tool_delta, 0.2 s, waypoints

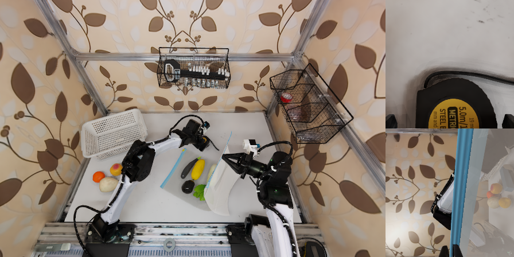R 120 568 322, -89 3 45, 3 100 -1, 3. L 51 843 592, 49 75 43, 66 0 -75, 92. Camera 882, 0 78 63, 100 1 0

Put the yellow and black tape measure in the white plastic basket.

R500500500500499500497 L496504515499499500501
